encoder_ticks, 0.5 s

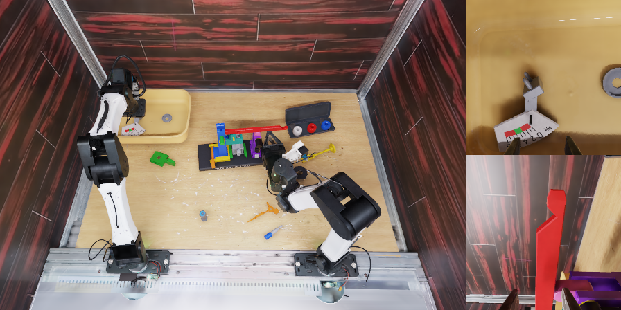R joints 35 98 29 70 28 88, 389 -124 172, 99 13 0, 0 -3 -100, 35. L joints 7 130 117 -51 -4 8, 541 387 110, 41 13 -90, 3 -99 -13, 36. Camera -137 -15 981, 49 2 -87, 2 -100 -1
2444,3168,2374,2844,2364,3052,35,2124,3529,3381,1463,2002,2137,36

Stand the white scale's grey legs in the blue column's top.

2444,3168,2374,2844,2364,3052,34,2127,3583,3432,1421,1960,2166,36
